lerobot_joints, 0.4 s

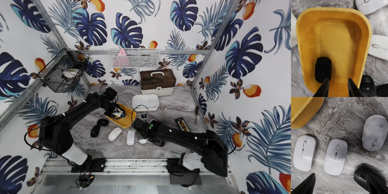R joints 61 84 57 -47 14 46, 186 -61 103, 33 12 -94, 23 -97 -4, 83. L joints -22 97 77 -59 6 96, 319 159 126, 13 -17 -98, -87 45 -19, 33. Camera -56 -62 796, 63 0 -78, 0 -100 0
{"right_j1.pos": 60.8, "right_j2.pos": 83.8, "right_j3.pos": 56.6, "right_j4.pos": -46.7, "right_j5.pos": 13.7, "right_j6.pos": 45.6, "right_grip.pos": 89, "left_j1.pos": -22.2, "left_j2.pos": 97.2, "left_j3.pos": 77.2, "left_j4.pos": -59.0, "left_j5.pos": 6.3, "left_j6.pos": 95.8, "left_grip.pos": 36}

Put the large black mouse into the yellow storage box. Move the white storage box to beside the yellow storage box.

{"right_j1.pos": 43.6, "right_j2.pos": 66.7, "right_j3.pos": 46.9, "right_j4.pos": -59.7, "right_j5.pos": -3.3, "right_j6.pos": -19.3, "right_grip.pos": 95, "left_j1.pos": -36.2, "left_j2.pos": 117.8, "left_j3.pos": 108.5, "left_j4.pos": -68.4, "left_j5.pos": 1.0, "left_j6.pos": 58.8, "left_grip.pos": 37}
